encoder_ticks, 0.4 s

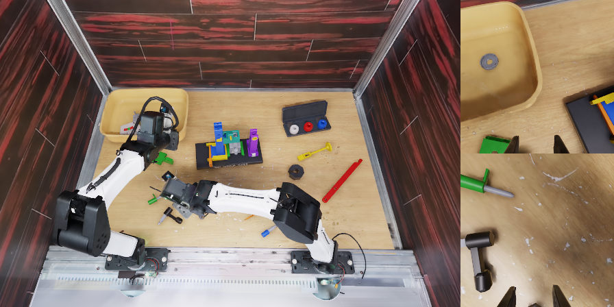R joints 72 117 90 -38 14 20, 184 147 86, 36 32 -88, 74 -67 6, 30. L joints -15 83 56 -15 -3 -1, 404 212 163, 72 -13 -68, -20 -98 -3, 28. Camera -137 -15 981, 49 2 -87, 2 -100 -1
2867,3380,3076,1616,2208,2278,30,1877,2996,2689,1873,2011,2041,28

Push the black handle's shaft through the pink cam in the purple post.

2895,3475,3224,1480,2144,2263,29,1877,2996,2689,1873,2011,2041,28
